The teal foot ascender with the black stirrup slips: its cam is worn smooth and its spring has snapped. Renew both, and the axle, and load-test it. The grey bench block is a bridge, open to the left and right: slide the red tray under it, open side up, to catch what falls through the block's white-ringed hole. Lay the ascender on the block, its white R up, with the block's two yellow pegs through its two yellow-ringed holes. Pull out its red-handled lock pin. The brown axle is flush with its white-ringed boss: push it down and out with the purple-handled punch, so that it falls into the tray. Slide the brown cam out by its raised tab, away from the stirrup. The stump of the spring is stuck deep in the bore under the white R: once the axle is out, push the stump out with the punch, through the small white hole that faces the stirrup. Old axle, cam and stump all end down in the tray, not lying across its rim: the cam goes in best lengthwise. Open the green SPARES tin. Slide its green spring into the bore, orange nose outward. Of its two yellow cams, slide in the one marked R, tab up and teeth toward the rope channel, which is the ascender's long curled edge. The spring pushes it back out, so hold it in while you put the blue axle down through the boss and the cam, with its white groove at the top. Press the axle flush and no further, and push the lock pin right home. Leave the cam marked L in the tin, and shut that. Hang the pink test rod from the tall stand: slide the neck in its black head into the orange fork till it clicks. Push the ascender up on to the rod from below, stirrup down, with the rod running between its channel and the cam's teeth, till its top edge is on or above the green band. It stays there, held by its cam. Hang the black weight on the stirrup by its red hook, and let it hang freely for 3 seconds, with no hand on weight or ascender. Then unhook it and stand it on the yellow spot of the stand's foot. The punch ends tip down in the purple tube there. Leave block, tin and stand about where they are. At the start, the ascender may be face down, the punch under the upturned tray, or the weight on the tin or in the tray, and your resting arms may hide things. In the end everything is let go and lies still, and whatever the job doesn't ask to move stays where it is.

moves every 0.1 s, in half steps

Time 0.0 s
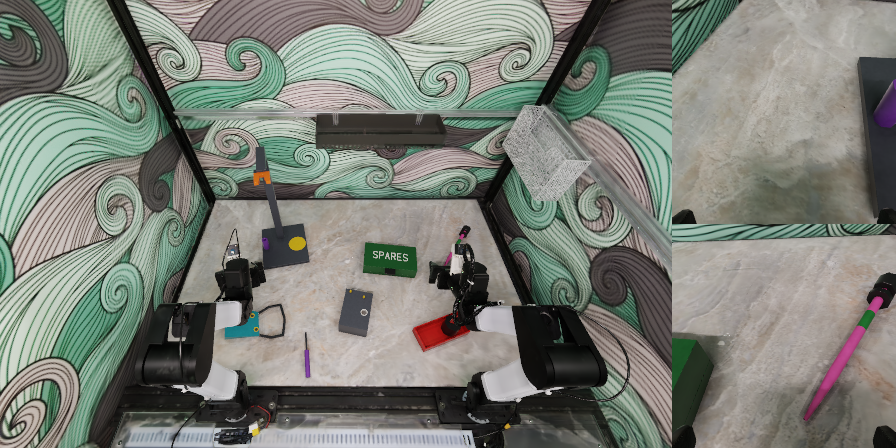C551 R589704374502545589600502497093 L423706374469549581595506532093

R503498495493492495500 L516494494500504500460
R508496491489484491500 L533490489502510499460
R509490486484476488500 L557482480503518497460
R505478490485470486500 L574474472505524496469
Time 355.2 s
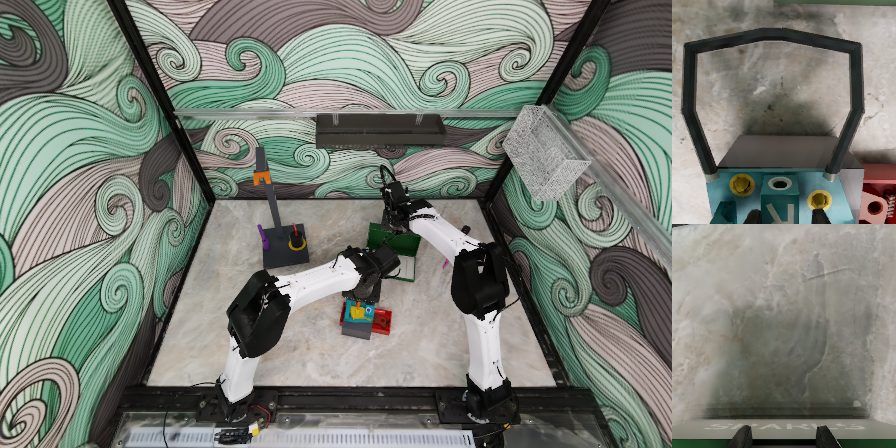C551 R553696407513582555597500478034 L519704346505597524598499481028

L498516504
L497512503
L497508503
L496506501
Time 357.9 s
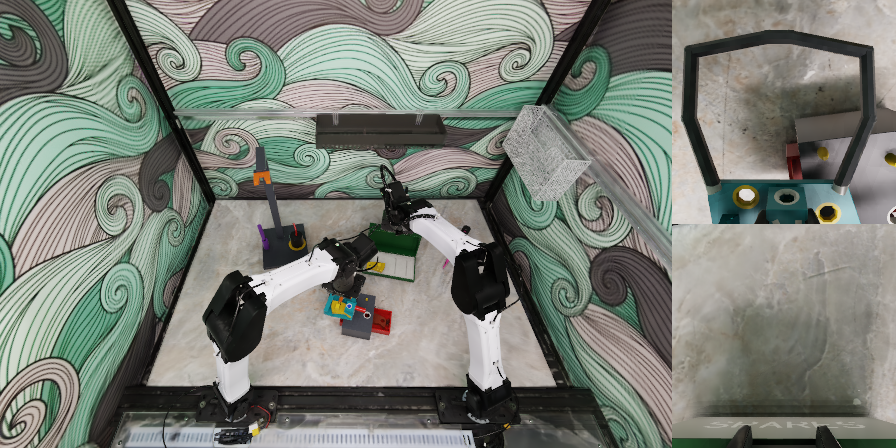C551 R553696407512583555598500478034 L504700347506598519593501464018

L434458515512554489490
L448458519515558487490
L457460521515560484490
R494496487 L460462521515560484490
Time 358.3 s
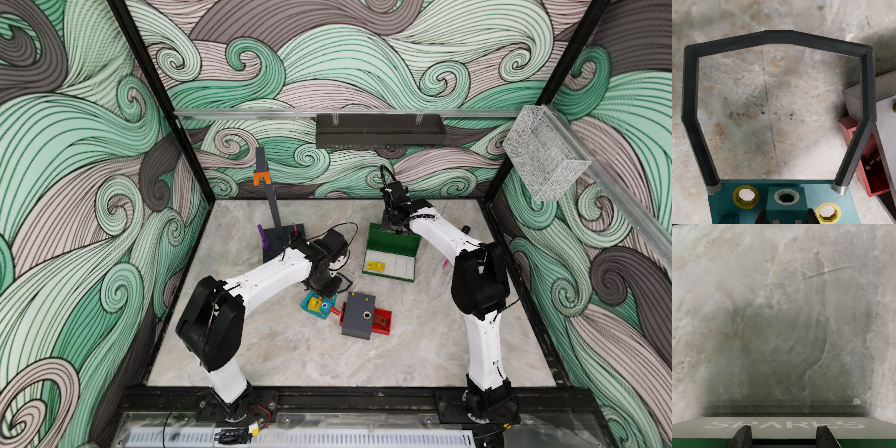C551 R553696407512583555598500478034 L492701349512598516582499442018

R489492472 L462464523517562486490
R486488451 L465468520517562486490
R481486429 L466470519518562484490
R476492420 L470470518518562484490
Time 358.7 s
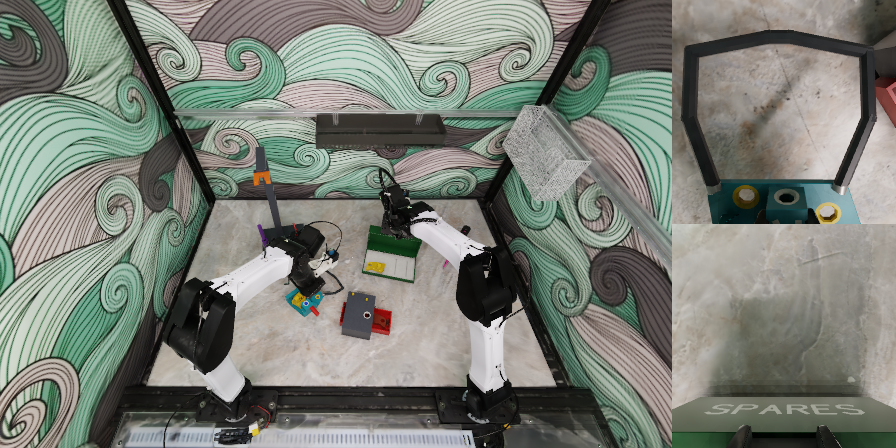C551 R552694400514583555597500476034 L483704351519597512563497423018

R476500420 L473470518517562486490
R478512426 L477472520517564486490
R479518431 L478476517515564484490
R480528435 L478484514514562485490
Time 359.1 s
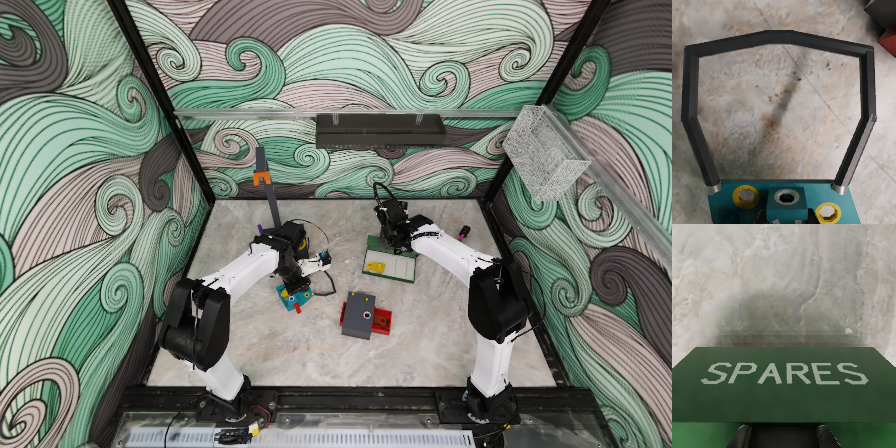C551 R549694387513583554597500476034 L476704354526596510540498408018

R481534439 L479494510511562488490
R482542444 L483502507506562489490
R484548448 L485504508506562489490
R483556454 L488502508506562489490
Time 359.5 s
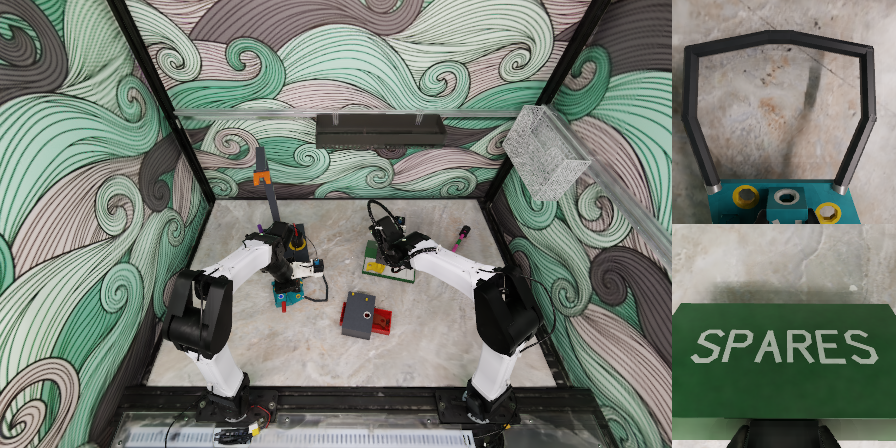C551 R546700377514583554597499477034 L471710355530596502512498401018

R486560459 L494496511508560488490
R490546477 L503482513508544488490
R492542485 L516480515509540486490
R492540491 L523482511508538488490
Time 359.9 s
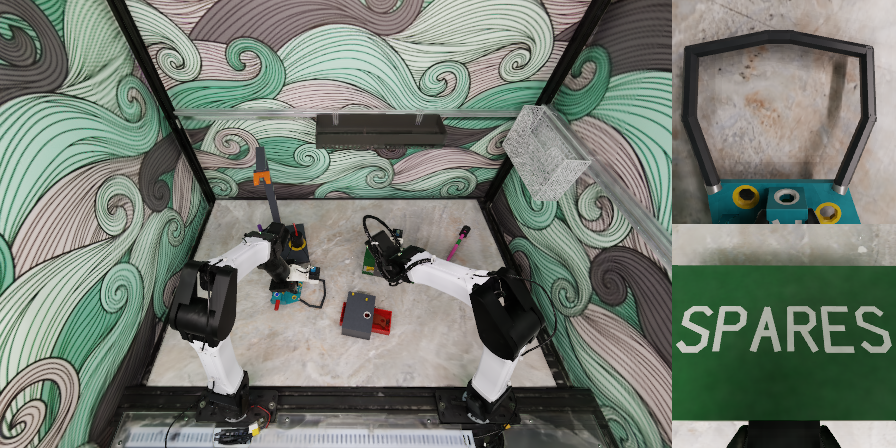C551 R545707371514584553597499476034 L469714356531595497489500401018

R494544490 L525488510505536488490
R495536494 L522484507504526489490
R496532498 L519482507504518489490
R496532498 L519482510505512490490
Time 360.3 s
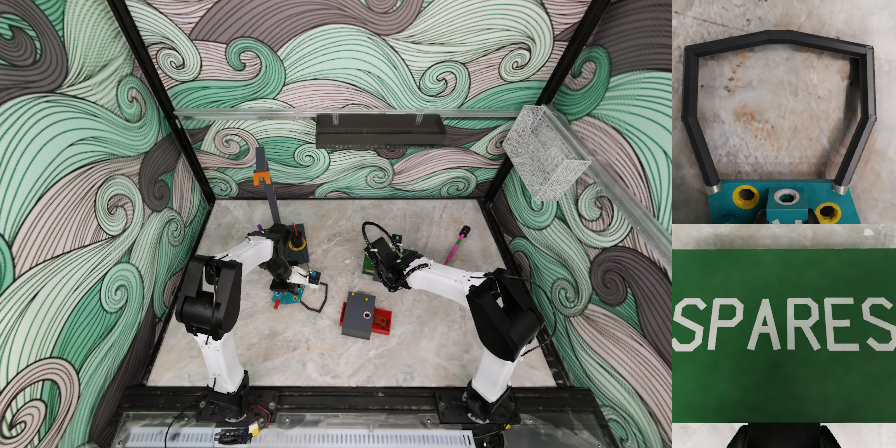C551 R544710370513583554597500476034 L470716356532594493477501403018

R496536498 L519486510503510492490
R496538498 L518490508502508493490
R496536498 L515492508502506496490
R496538498 L511496506
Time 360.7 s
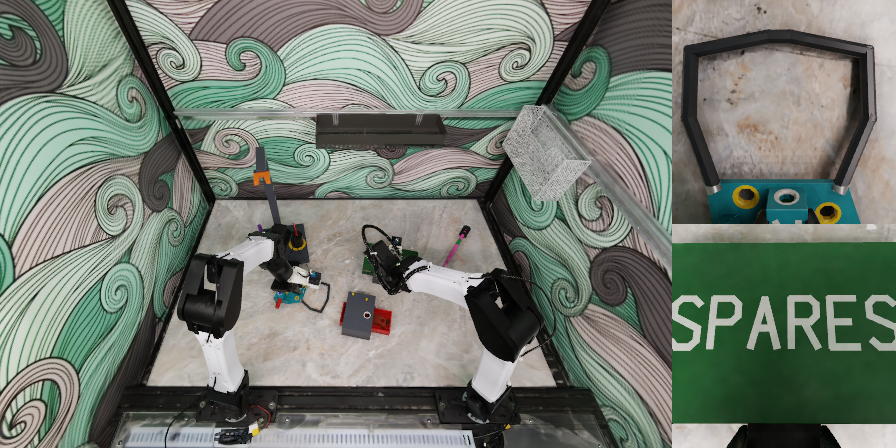C551 R544712369513582555597500476034 L472717357535593493473503404018

R496542498 L508500506
R496542498 L507502505
R496540498 L505502503
R496536501 L505502503
